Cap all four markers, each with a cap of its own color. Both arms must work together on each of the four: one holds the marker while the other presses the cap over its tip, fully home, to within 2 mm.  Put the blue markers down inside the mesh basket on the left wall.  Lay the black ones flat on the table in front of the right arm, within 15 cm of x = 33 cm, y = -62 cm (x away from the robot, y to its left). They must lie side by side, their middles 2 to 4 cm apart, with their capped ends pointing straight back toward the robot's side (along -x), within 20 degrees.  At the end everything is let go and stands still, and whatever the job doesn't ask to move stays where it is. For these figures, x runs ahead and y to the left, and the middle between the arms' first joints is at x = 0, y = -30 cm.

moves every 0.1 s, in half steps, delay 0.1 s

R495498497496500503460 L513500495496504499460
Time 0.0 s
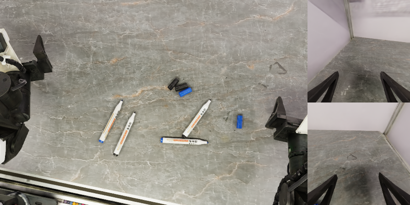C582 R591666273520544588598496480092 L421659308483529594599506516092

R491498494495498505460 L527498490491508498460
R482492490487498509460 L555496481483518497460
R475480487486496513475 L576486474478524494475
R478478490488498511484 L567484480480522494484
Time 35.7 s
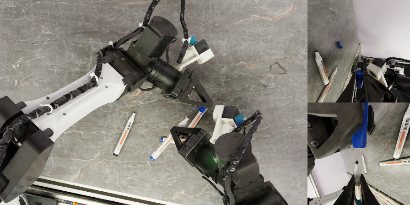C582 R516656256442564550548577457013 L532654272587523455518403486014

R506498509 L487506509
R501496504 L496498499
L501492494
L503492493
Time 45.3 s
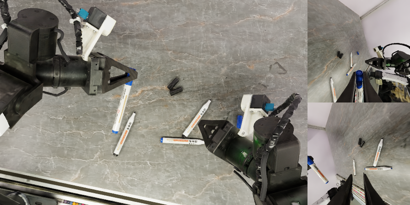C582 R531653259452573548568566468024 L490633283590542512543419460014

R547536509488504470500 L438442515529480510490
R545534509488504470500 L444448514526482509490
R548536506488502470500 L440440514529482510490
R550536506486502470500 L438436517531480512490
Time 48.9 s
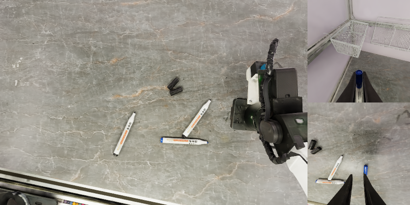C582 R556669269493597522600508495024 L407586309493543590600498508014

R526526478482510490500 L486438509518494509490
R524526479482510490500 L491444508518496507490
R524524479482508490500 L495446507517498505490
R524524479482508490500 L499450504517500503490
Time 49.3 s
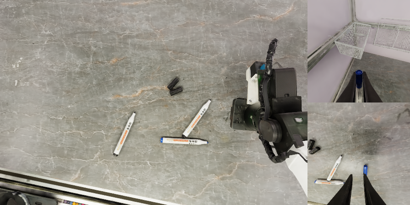C582 R556670269494597521600508494024 L405584310490542590599500511014

R525522481483508489500 L501450506517502503490
R524522479483510489500 L503450505517502503490
R523518481486508491500 L505450505517502503490
R515510485491508494500 L503454505515502501490
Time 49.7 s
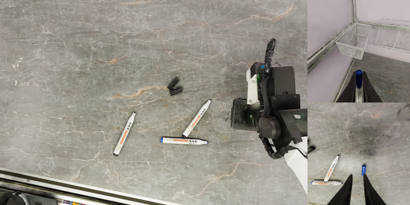C582 R558672268496598518600505493024 L404583310489541591599501512014

R509504492495506497500 L503464505513502502490
R504500497 L503478505508502500490
L503492505
L503498504
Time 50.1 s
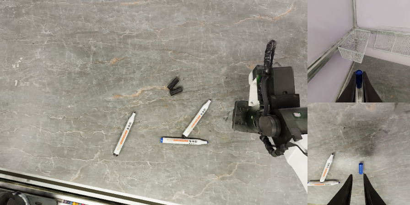C582 R559672266499599514600502490024 L404578310489536593599501512014

hold
hold
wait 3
R502522500494498499500 L500486510504500499490
R506544499485496499500 L497472523508500500490
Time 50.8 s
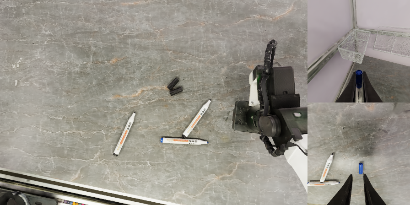C582 R560673266499599514599502490024 L404577311489535593599501512014

R506540499488496500500 L492452540515498501490
R502524500492496500500 L488440551519498502490
L485434558523498501490
R496496503502494502500 L483430559523498501490
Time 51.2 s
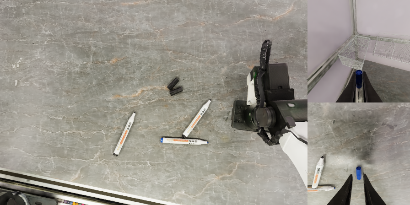C582 R561678266500600508599501489024 L403571317488529595599501512014

R496498499 L485428558523498501490
R496498499 L483426557523498501490
R497498496 L486448540516498501490
R498512492496498501500 L484454542518498500490
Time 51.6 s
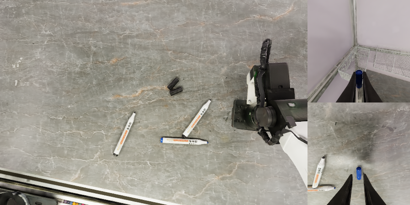C582 R561678267500600508600501491024 L402559328488517598599501512014

R498526488492498500500 L483456548518498500490
R499538486487500498500 L481448559523498501490
R498542482485500499500 L480460573525498501490
R498538482485500499500 L480476580527498501490
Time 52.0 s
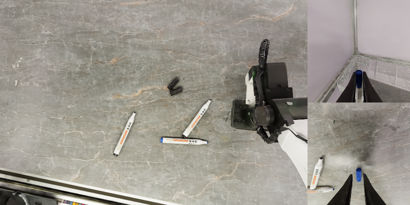C582 R561681266500600505600500492024 L400551338487504599599501513014

R499526486490500500500 L482488569523498501490
R499524486490500500500 L481514565514498499490
R499526486490500500500 L482528561506498499490
R497524486490500500500 L486518540
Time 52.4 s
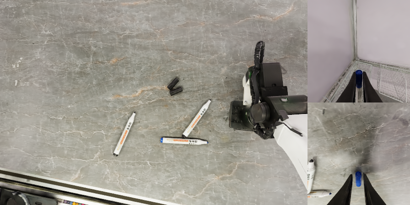C582 R561684265500600502600500492024 L398553348487498599599501513014

R499522486490500500500 L486538531495498497490
R499522486492500500500 L486558523485498495490
R497522486492500500500 L486562519481498496490
R499526484490500500500 L485588528472498493490
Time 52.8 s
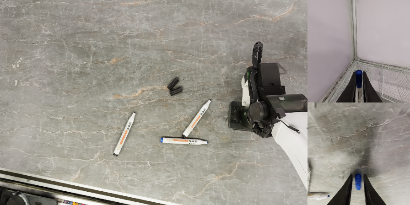C582 R561685265501600500600499492024 L398557353487499599599501513014

R499530484488500500500 L485612536466498493490
R499530484488500500500 L487596527470498494490
R498528482490500500489 L488594523470498494490
R498528480490500500489 L488592519472498493490
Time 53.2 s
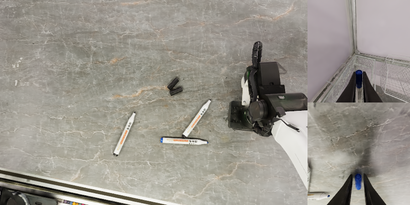C582 R561685265500600499600500492022 L397568358487511599599501513014

R500526482490500500480 L488592519470498494490
R500524480489500498486 L487596517470498492490
R501508485496500499488 L488582511472498493490
R500496490500500500488 L490564502478498494490
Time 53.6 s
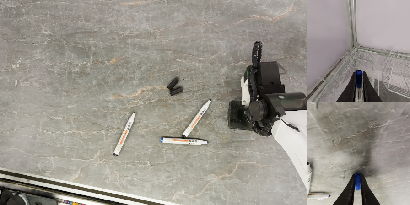C582 R560685265500600500600500492013 L396580361487523597599501513014

R500468500510502500488 L491540496485498495490
R498440509521502502490 L493526495491498496490
R498434513523502501490 L493524495491498496490
R497422523530506506490 L493522495491498496490
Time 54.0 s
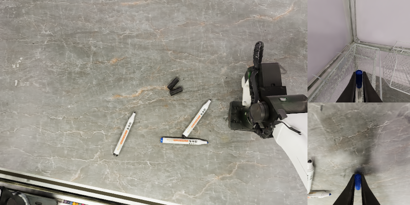C582 R560683265500600503600501492013 L396582361487525596599501513014

R495426526531510512490 L493522495491498496490
R493444526529518521490 L493520495493498495514
R490456529531526530490 L493518497493498497509
R486466531530530537490 L493514497495500497507
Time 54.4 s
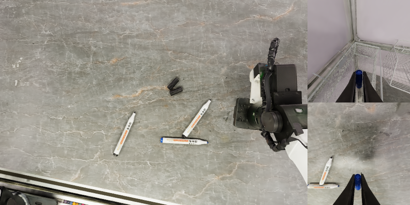C582 R560674269495599516599507488013 L396583361487527595599500514019

R483470536529530541490 L498512498
R478464543532528545490 L500508500
R477460548534528546490 L502506502
R477456548534526548490 L502504502
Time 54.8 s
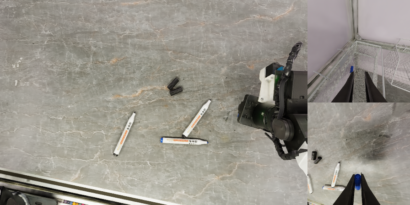C582 R559674271482595527594525476013 L395585360487529595599500514022

R476452552535526550490
R476448554535522550490
R475446556535520552490
R475442556535518552490
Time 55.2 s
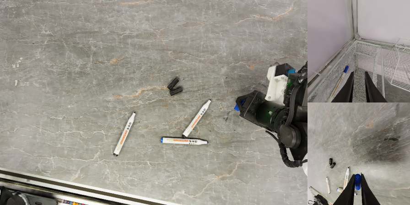C582 R558673276467586540582547467013 L395585360487529595599499514022

R475440556538516554490
R475440556536512554490
R473440557536508556490
R473442559534504556490
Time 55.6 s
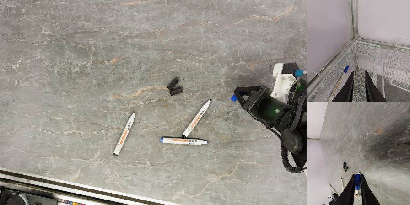C582 R555669282451568554563571467013 L395585360487529595599499514022

R473448557532500557490
R474448554530496557490
R474442554530494557490
R476438552531488553490
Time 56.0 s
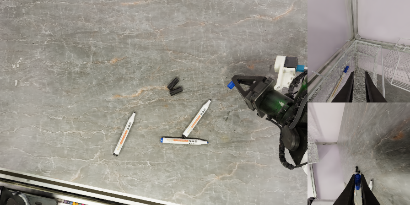C582 R553668289439552560544585472013 L395585360487529595599499514022

R477438546530486547490
R479438539529484541490
R486436531526488527490
R490434529525488521490
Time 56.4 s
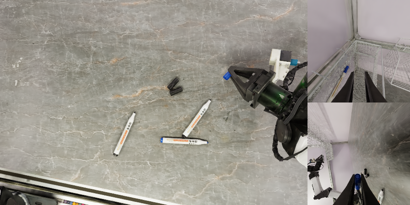C582 R550667294428533561525594477013 L395585360487529595599499514022

R492436528524488518490
R493444528522488516490
R493454526520486516490
R495456524518486517490
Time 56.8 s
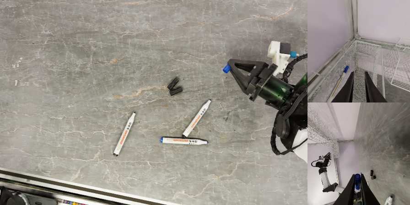C582 R548663298422523559516597483013 L395585360487529595599499514022

R494456522519488514490
R497458515518492509490
R498460509517494505490
R500462508515496501490
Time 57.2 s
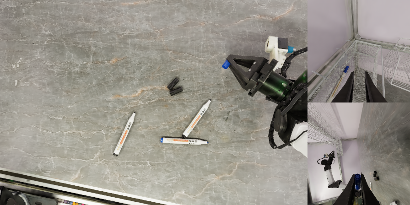C582 R548662299420517557511598485013 L395585360487529595599499514022

R500466508515496501490
R502468508514496499490
R501472506512498500490
R501482504508498500490
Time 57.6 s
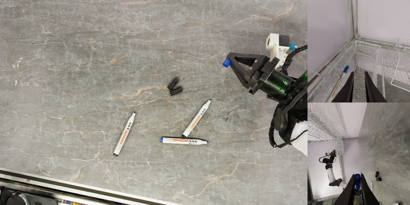C582 R547660300419515556510599489013 L395585360487529595599499514022

R500490502
R500494502
R502496502
hold
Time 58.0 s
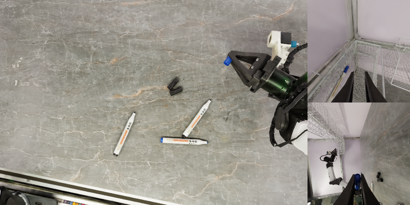C582 R547658301418513556510599492014 L395585360487529595599499514022

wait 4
L502490489
L505480476
L512468451496502501500
L519458425494504499500
L521452414494504499500
L530452398494506499500
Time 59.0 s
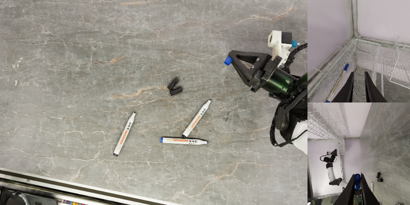C582 R548658301418513556510599492013 L396584356488532594599499513022

L535462393494506499500
L543484391490508500500
L532492418492506500500
L537496421490506500500
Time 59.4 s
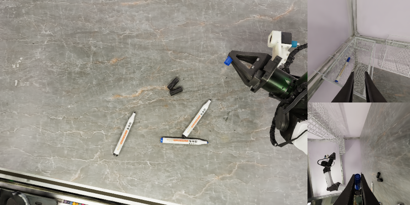C582 R548658301418513556510599492013 L398579343489534593599499512022

L542500418490508500500
L550510404485508499500
L540502414490508500500
L539496412490508502500
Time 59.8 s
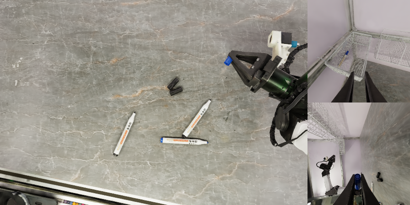C582 R548658301418513556510599492013 L403580333492538592600499509022

L541502412490508500500
L550518404484510501500
L541518422486508501500
L547524429484512503500
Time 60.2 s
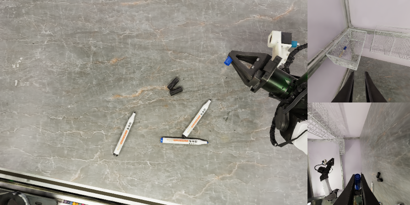C582 R548658301418513556510599492013 L410579321496541591600499505022

L554538436482514504500
L566556433476518505500
L572560434477522507500
L569558437479522508500
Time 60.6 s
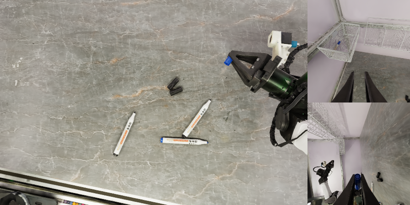C582 R548658301418513556510599492013 L418583315502547588600500497022

L569558439480524510500
L549546449483518508500
L549546451484518509500
L553550448484518509500
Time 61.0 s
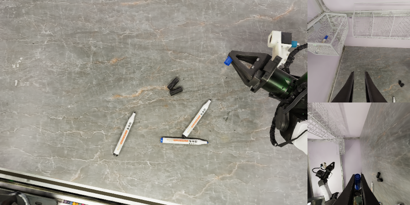C582 R548658301418513556510599492013 L428590309511554584599502486022

L566558442480524510500
L549546449484518509500
L543546450484516511500
L547550450484518511500
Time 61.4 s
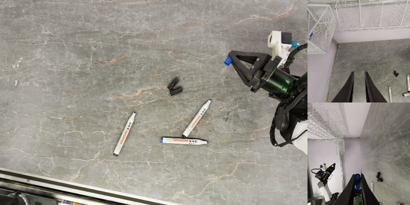C582 R548658301418513556510599492013 L438596304519560578597503474022

L560560443482522514500
L543548450484516511500
L541548449484516513500
L541548449484518513500
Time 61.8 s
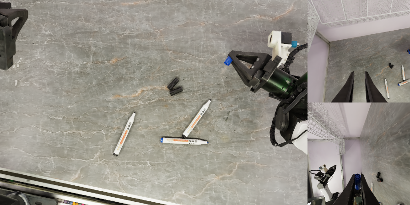C582 R548658301418513556510599492013 L448603299526565572593504463022

L554560444483522516500
L537552450484518513500
L537552452485516515500
L539556451485518515500
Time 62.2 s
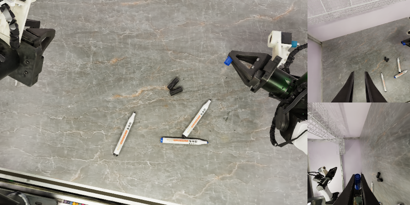C582 R548658301418513556510599492013 L457609294531570565588506452022

L554564446483522518500
L538560455483518516500
L536560458483518518500
L538566457484518520500
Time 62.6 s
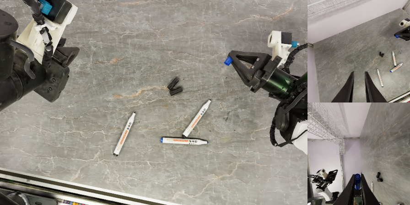C582 R548658301418513556510599492013 L466614289535573558582507443022

L553576448482524522500
L538566455484518520500
L534566458484518520500
L536564458486518519500
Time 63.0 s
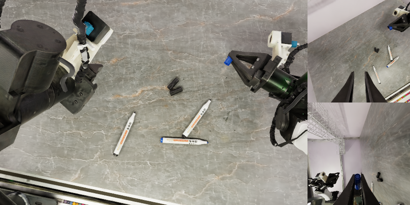C582 R548658301418513556510599492013 L475621284537578550574508433022

L547570452484524522500
L534564458486520521500
L533562461486520521500
L536560458488520521500
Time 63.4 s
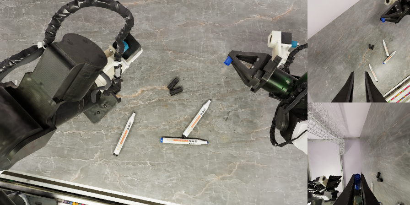C582 R548658301418513556510599492013 L484628279537583541565508425022

L549564451486524521500
L536552458490520518500
L535546462491520518500
L539540463493522518500
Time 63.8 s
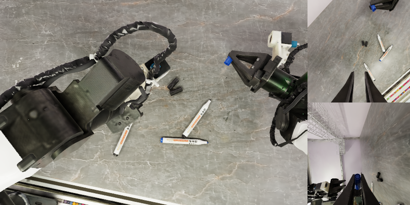C582 R548658301418513556510599492013 L492637274535588532556508417022

L553546459491526518500
L540538465493520516500
L537538464493520518500
L541536463493522518500
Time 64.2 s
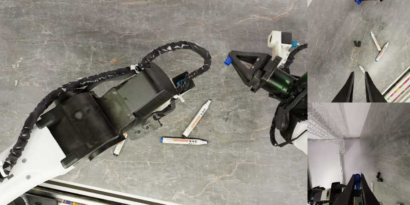C582 R548658301418513556510599492013 L501645269532591525545508411022

L552542457491528518500
L535540460491522518500
L528544458490522520500
L532542455490524522500
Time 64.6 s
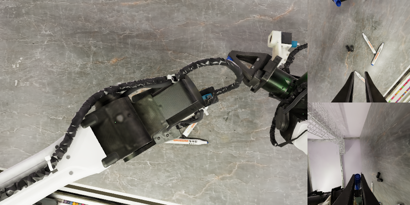C582 R548658301418513556510599492013 L511650266531593520535508407022

L547546450490528522500
L531542453490524520500
L524546450488524523500
L525544452489526525500
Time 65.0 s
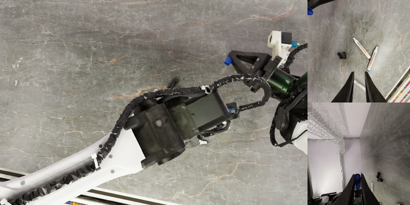C582 R548658301418513556510599492013 L520657261528595514523508403022

L537546450491528524500
L524542450491524524500
L508544449489522527500
L499538457489518525500
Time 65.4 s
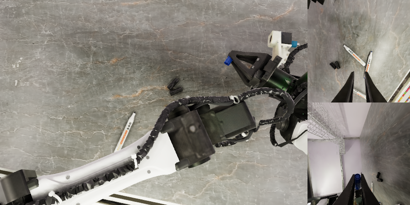C582 R548658301418513556510599492013 L530664256523597509510507401022

L499534464490516522500
L494534462490516522500
L490532463490514522500
L486526464492512522500
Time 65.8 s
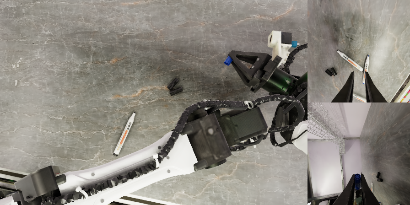C582 R548658301418513556510599492013 L534667255520598507504506400022

L481520469492510520500
L476520470492508520500
L474520473492506520500
L474524473492506520500
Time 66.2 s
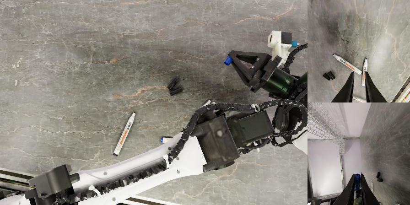C582 R548658301418513556510599492013 L536670254518598505501505400022

L476526472492506520500
L474522471493506518500
L474516473493506518500
L472510475493504516500
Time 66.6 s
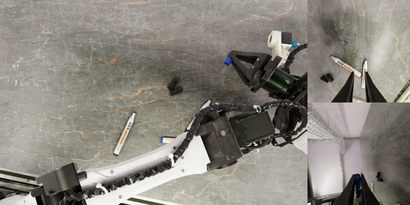C582 R548658301418513556510599492013 L536672253516599505500505400022

L472510475493504516500
L473510477493504516500
L473510477493504516500
L475508479495504513500
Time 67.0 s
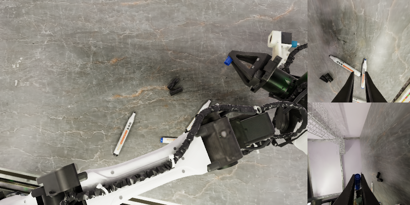C582 R548658301418513556510599492013 L535672252514599503499504400022

L478506484496502511500
L484504491497500507500
L489502496
L494502499
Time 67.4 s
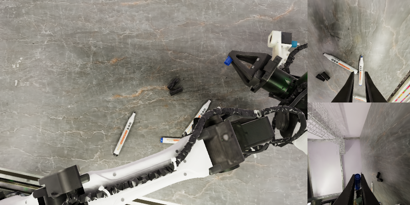C582 R548658301418513556510599492013 L533673250510599502497502400022

L496502501
hold
hold
hold
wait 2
